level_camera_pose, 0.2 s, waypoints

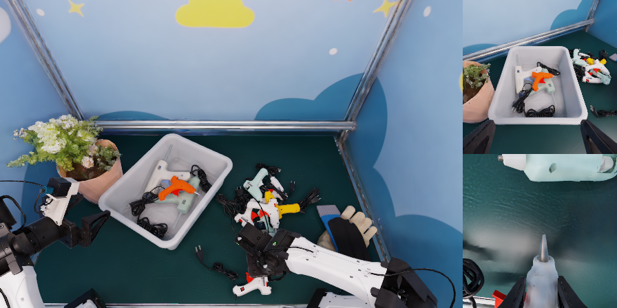R 102 838 273, -5 98 18, 99 3 11, 33. L -327 571 323, 45 42 79, 87 -1 -49, 90. Camera 895, 1 76 65, 100 -1 0
R525709318495598518599503511033 L418643331545542579587499451090

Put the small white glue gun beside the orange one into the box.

R524679320490597521599511497000 L418643331544543578587500451092
